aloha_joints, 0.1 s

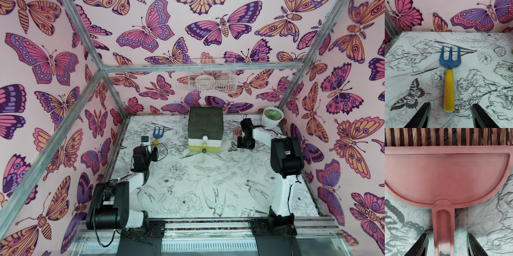R joints 8 122 86 -41 5 16, 445 -259 14, 21 -4 -98, -17 -99 0, 46. L joints 1 83 26 31 1 1, 392 308 114, 90 0 -43, 0 -100 0, 48. Camera -105 61 898, 63 0 -78, -1 -100 -2
[0.024, 1.445, 0.459, 0.536, 0.014, 0.015, 0.51, 0.132, 2.136, 1.503, -0.721, 0.080, 0.286, 0.50]

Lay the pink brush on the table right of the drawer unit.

[0.024, 1.445, 0.459, 0.536, 0.014, 0.015, 0.52, 0.134, 2.061, 1.592, -0.923, 0.082, 0.289, 0.51]
